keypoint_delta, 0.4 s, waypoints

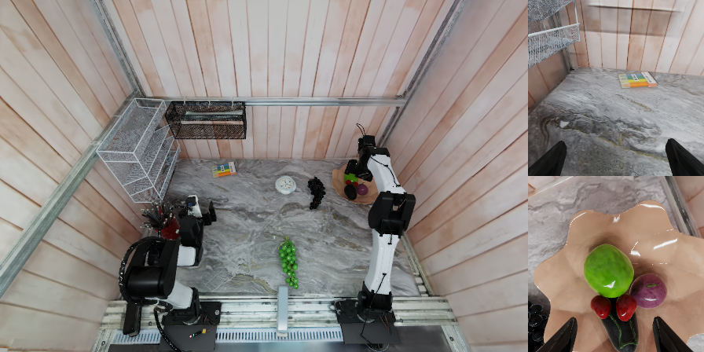R 431 782 653, 16 92 35, 90 1 -43, 70. L -279 790 495, -10 20 97, 99 -4 11, 94. Camera 909, 0 77 64, 100 1 0

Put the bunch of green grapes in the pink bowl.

R463475457475505498523499487 L500500500
